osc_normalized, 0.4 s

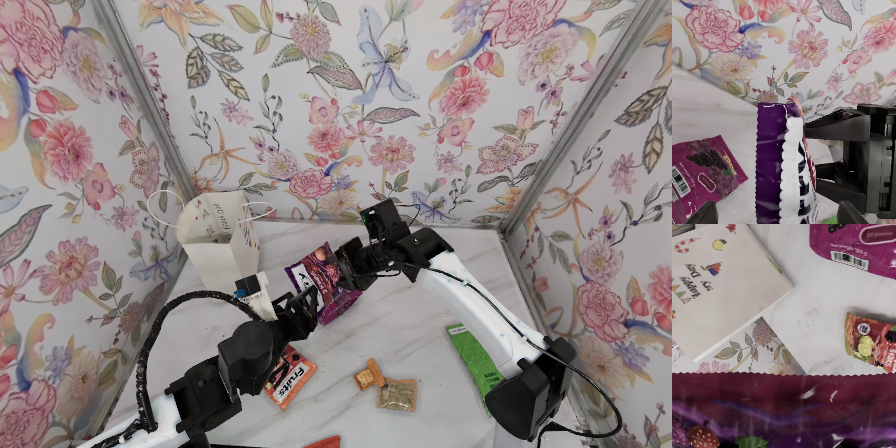R 347 51 266, 15 73 -67, -60 -47 -65, 43. L 270 110 293, 93 -31 -17, -13 -75 65, 68. Camera -44 23 834, 69 3 -72, 5 -100 0

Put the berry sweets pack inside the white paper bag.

[-0.002, -0.001, -0.002, 0.000, 0.000, 0.000, 0.13, 0.078, -0.051, -0.047, -0.005, 0.011, -0.007, -0.45]
